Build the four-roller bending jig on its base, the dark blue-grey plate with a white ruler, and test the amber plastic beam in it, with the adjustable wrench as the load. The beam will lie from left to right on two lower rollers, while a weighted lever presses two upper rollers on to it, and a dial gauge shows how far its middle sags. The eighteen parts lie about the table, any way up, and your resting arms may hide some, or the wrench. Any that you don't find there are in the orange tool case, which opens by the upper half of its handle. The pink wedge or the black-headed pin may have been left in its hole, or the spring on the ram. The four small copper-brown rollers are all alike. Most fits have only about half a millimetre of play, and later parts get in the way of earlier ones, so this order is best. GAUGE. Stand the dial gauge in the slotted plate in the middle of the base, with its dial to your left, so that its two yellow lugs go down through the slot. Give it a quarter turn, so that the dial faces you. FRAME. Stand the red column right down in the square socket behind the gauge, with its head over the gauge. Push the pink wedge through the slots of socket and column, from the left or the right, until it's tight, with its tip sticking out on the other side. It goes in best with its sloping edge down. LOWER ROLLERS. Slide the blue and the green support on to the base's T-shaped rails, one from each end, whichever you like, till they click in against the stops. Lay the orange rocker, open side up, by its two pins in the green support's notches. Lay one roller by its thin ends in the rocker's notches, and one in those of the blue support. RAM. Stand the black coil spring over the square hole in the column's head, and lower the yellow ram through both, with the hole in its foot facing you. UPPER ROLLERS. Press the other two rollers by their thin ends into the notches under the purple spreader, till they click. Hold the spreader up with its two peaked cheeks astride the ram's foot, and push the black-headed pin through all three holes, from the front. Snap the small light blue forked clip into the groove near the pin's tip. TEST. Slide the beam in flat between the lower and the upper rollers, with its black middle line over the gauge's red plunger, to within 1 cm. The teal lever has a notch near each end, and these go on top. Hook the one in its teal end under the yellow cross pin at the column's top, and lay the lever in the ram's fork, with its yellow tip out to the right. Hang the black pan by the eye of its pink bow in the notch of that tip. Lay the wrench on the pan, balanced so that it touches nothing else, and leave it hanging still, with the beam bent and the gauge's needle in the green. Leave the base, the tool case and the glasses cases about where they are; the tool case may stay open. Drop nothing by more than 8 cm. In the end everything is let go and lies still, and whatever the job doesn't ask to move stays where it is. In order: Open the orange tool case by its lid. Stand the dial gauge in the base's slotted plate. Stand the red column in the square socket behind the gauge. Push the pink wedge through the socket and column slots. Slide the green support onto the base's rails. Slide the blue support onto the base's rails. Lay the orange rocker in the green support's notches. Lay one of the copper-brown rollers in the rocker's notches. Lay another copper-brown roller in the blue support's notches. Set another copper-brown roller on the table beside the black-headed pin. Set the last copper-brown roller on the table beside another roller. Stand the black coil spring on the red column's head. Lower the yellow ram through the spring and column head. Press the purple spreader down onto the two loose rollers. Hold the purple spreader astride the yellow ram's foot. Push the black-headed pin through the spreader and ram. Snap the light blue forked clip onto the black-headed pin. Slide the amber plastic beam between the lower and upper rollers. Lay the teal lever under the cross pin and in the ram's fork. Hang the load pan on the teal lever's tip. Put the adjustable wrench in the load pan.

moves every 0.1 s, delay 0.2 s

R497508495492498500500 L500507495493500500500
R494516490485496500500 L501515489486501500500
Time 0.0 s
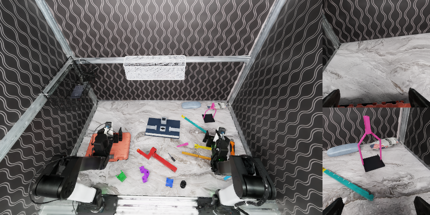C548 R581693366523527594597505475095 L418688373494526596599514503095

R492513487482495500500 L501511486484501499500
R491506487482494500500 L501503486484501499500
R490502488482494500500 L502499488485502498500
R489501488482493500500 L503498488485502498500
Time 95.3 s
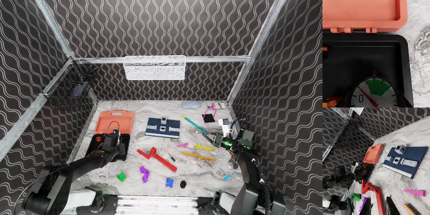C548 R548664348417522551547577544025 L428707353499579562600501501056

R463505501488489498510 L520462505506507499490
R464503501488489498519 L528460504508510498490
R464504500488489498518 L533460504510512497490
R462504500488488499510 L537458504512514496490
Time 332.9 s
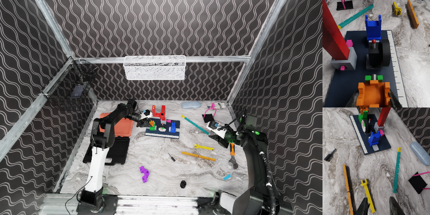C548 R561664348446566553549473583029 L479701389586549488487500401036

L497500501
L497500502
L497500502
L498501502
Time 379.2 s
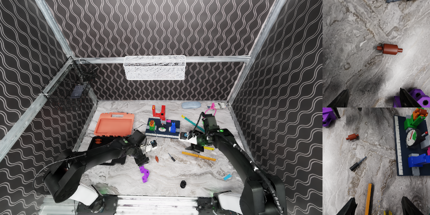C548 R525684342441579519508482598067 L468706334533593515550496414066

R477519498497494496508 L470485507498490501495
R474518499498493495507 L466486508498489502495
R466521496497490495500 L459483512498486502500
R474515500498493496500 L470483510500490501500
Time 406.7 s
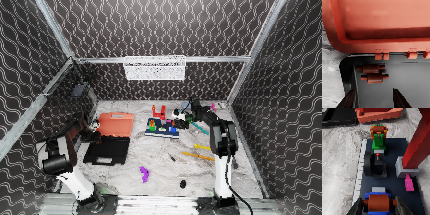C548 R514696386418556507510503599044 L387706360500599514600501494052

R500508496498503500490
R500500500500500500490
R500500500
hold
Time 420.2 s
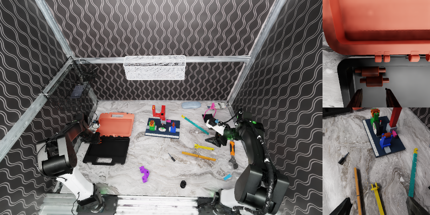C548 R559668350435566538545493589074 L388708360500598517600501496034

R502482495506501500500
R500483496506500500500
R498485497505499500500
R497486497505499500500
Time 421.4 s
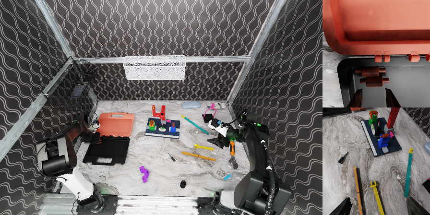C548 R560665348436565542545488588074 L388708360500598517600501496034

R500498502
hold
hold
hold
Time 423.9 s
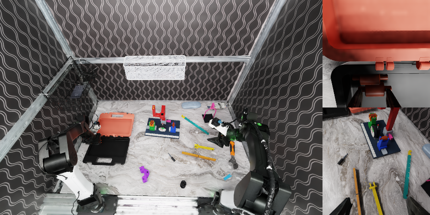C548 R560664348435564542545488588074 L387712360500598518600501496034

hold
hold
L500502499499501500467
L500502500499501500467
L500502499499501500477
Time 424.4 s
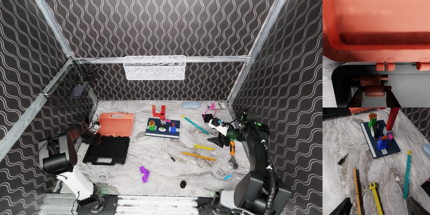C548 R560664348435564542545488588074 L388712361500598518600501496024

L500502499499501500477
L500502499499501500477
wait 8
L501498497
L501494494497501499490
L502485493497501499490
L503475492497502499490
L513467493498506500490
L521460496501510501490
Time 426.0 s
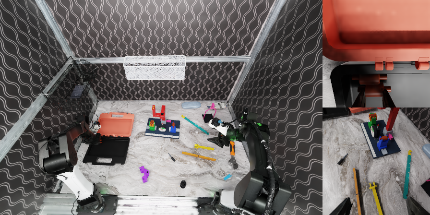C548 R560664348435564542545488588074 L388712359501599515600500496024

L533460498504514501490
L538462498506517501490
L538469497505517501490
L540477492503517500490
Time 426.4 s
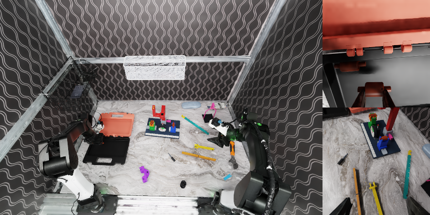C548 R560664348435564542545488588074 L397705358502599514599500485024

L542482490502517500490
L542483490502517500490
L543483491503517500490
L542483492503517500490
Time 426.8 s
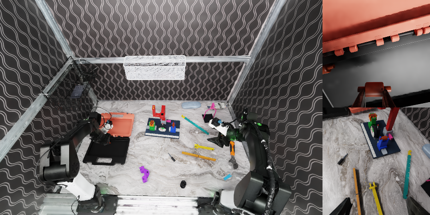C548 R560664348435564542545488588074 L411703355505599513595500468024

L541484492503517500490
L541485492503517499490
L541485492504517499490
L541486492504517499490
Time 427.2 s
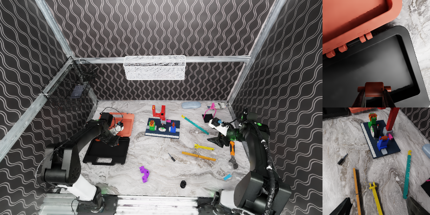C548 R560664348435564542545488588074 L425702353507599512587500451024

L542486492504517499490
L543487494504517499490
L543488495504517499490
L543489497504517498490
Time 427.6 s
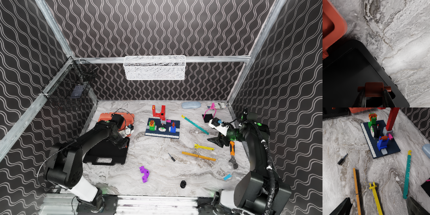C548 R560664348435564542545488588074 L439702349509599511577500436024

L543490499504517498490
L544491502504517498490
L546492502504518497490
L547492502504518497490
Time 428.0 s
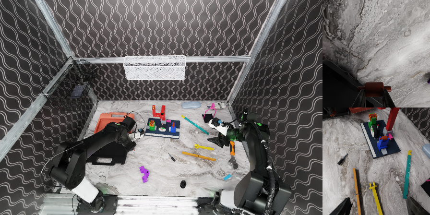C548 R560664348435564542545488588074 L455703345511599508562499422024

L547493501504518497490
L534491503504513497490
L534491503504513496490
L537493502503514496490
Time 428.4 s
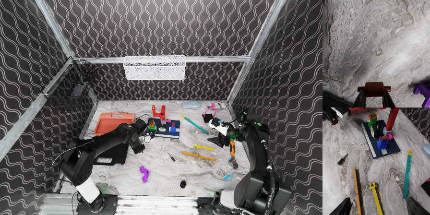C548 R560664348435564542545488588074 L466705342512599507549500413024

L539493503503514496490
L543494501503515496490
L540494500503515496490
L530492503503511496490
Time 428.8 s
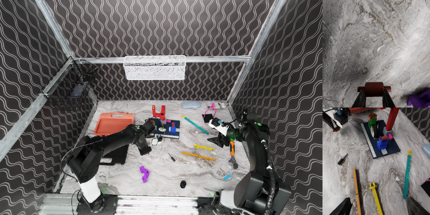C548 R560664348435564542545488588074 L476707341513599505538500408024

L527494504503509496490
L524496505503508496490
L522495506503507496490
L519497505502506495490
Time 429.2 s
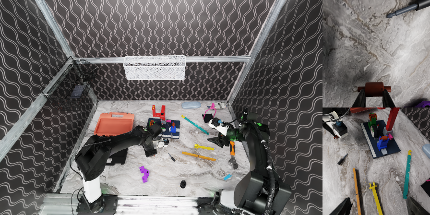C548 R560664348435564542545488588074 L484710340514599504529500404024

L515498506502504495490
L513498506502504495490
L511498505502503496490
L509498503502503497490
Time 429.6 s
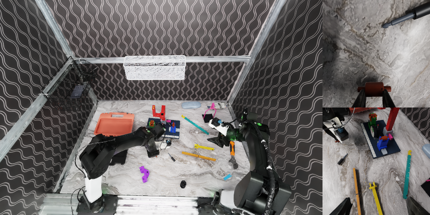C548 R560664348435564542545488588074 L486712340515599504527500404024

L507499502501503497490
L505501501501503498490
L503501501
L502500499
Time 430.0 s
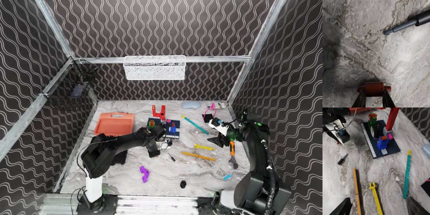C548 R560664348435564542545488588074 L487714341516599505526501404024

L502499499
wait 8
L501498500500501499490
L500497500499500500490
L500497500499500500531
L500497500500500500531
L500497500500500500526
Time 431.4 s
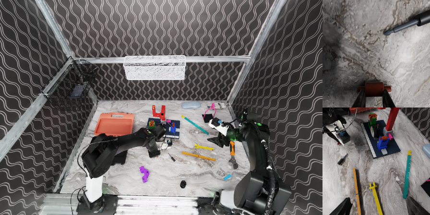C548 R560664348435564542545488588074 L487714341516599505526501404040

L500496501
L500496501
L500496501
L499493500499500500500
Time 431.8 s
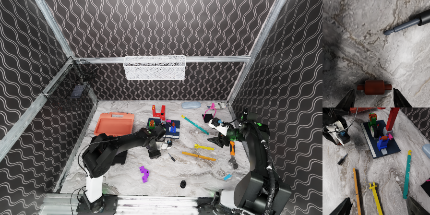C548 R560664348435564542545488588074 L487714341515599505526501404054

L498491499
L498485500
L499478501
L499470505502498498500
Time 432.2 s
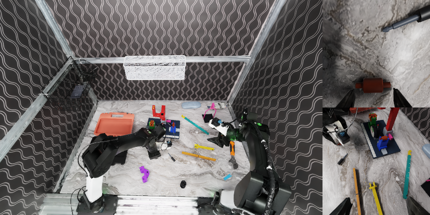C548 R560664348435564542545488588074 L486715340514599503526500404054

L498463508504496496500
L490463513506490494500
L482467518508485493500
L471477520508479493494
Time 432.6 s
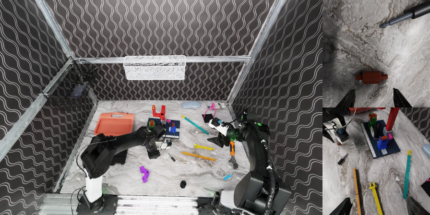C548 R560664348435564542545488588074 L485709340514599504528500404054

L464487519508476494494
L461492520508474494493
L462491522510474494500
L463489524511473493495
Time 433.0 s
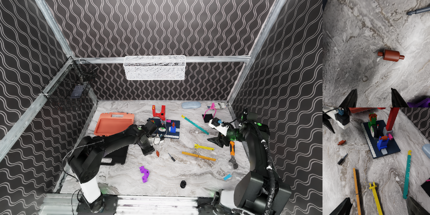C548 R560664348435564542545488588074 L474706344516598511549502413047

L464488525512474493500
L464488525512474493494
L463489525512474493500
L462489525511473493495
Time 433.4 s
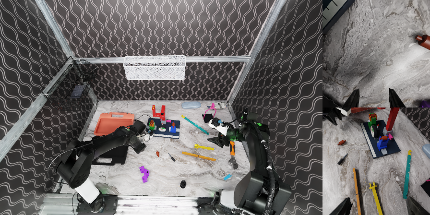C548 R560664348435564542545488588074 L461706348515597521570504429040

L462489525512473494500
L462489525512473494500
L461489524512474494500
L460489524512474494500
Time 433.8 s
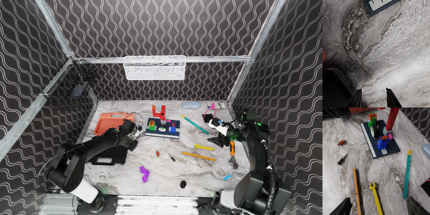C548 R560664348435564542545488588074 L448706353513595530587504450036

L459489524512474495500
L462488523512475496500
L463488522512477496500
L468490521512480497500
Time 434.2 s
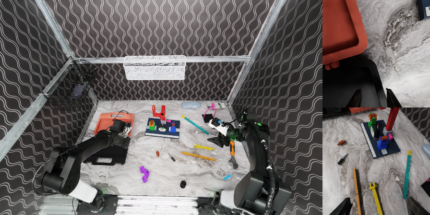C548 R560664348435564542545488588074 L436707358508593537597502475036

L472492520511483497500
L481497518510488498500
L488502516509492499500
L493503512507495500500
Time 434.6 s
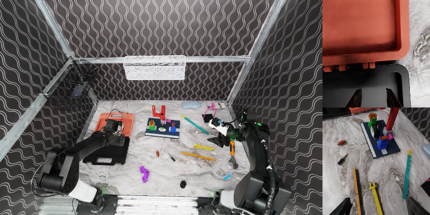C548 R560664348435564542545488588074 L427707362503590543600500492036

L495506510505497500500
L495507509505497500500
L495507508504498501500
L495507507504498501500
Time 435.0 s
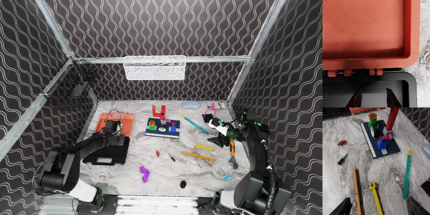C548 R560664348435564542545488588074 L427709363503589545600500495036

L495504508504498501500
L495503506504498501500
L495504505503498501500
L495504504502498501500
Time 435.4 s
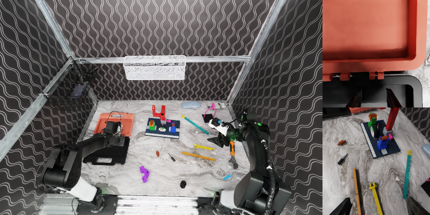C548 R560664348435564542545488588074 L427712363503589545600500495036

L495503504502498501500
L495500505503498501500
L495499505503498501500
L495499505503498501500
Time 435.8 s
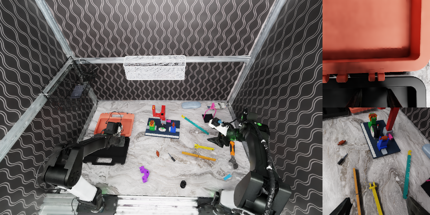C548 R560664348435564542545488588074 L427713363503590544600500495036

L495499505503498501500
L496499504503498501500
L497499503
L498499502
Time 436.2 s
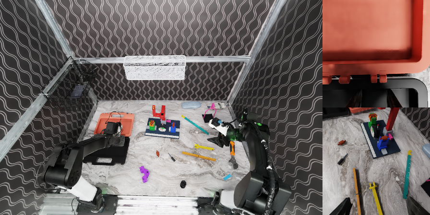C548 R560664348435564542545488588074 L426713364501589546600500496036

hold
hold
hold
hold
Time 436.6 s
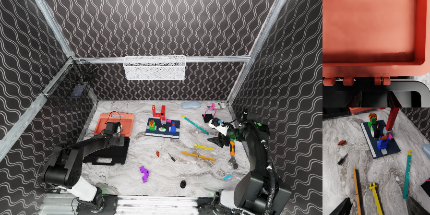C548 R560664348435564542545488588074 L425713364501588547600501497036

hold
L501500501
L501500503
L501500505
L501500508499501500500
L502498511
L502495514
L502494515
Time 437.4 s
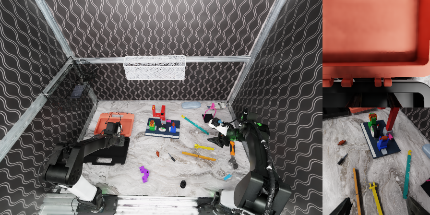C548 R560664348435564542545488588074 L425715365501589545600501497036

L502493517
L502493517
L502493517503501499500
L502493514503501499500
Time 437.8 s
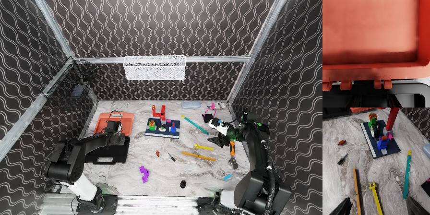C548 R560664348435564542545488588074 L425714367500590544600501497036

L502493513503501499500
L503493512503501499500
L503493512503501499500
L503493511503501499500
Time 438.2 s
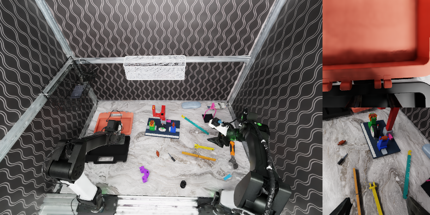C548 R560664348435564542545488588074 L425715367500590544600501497036

L503493511504502499500
L502494510504501499500
L502494509503501499500
L502494509503501500500
L501494508503501500500
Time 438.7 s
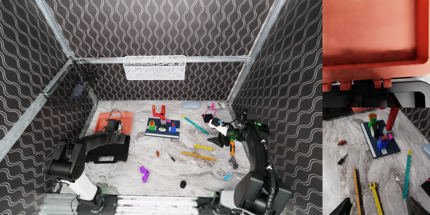C548 R560664348435564542545488588074 L425714369500590545600501498036

L501497504
hold
hold
hold
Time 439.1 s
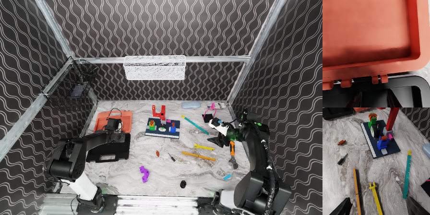C548 R560664348435564542545488588074 L425713370501589546600501497036

L500499495
L500498493498500500500
L499491489
L499485486496500500500
L491479483494501500500
L483477481491501500500
L469484479487501500500
L461492475484500500500
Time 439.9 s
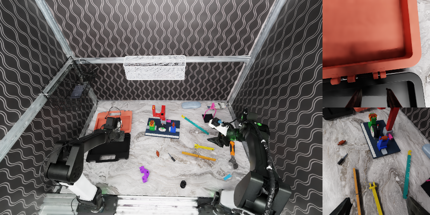C548 R560664348435564542545488588074 L424707371501588548600501497036

L462499473483500500500
L464503472482501499500
L466505473482501499500
L465507474481500498500
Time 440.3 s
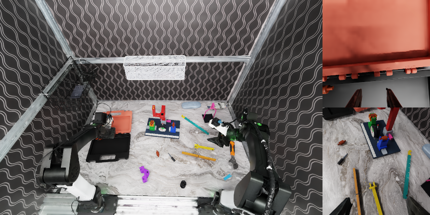C548 R560664348435564542545488588074 L409701370498591542600502500036

L466509474481499498500
L471509475483499497500
L477509476484500497500
L483510479486500497500
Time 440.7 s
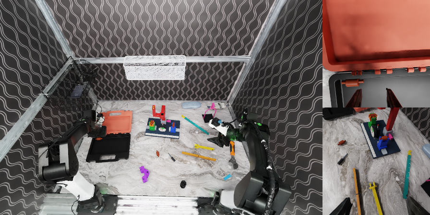C548 R560664348435564542545488588074 L394700370496594534600503504036

L488512483488500497500
L493513484489499496500
L499512483490500496500
L502513484491500496500
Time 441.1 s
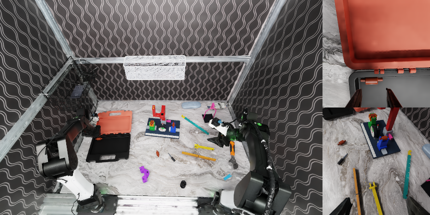C548 R560664348435564542545488588074 L387701370495595530600504505035

L505514485492500496500
L505516486492499496500
L504517487493499496500
L505518486493499496500
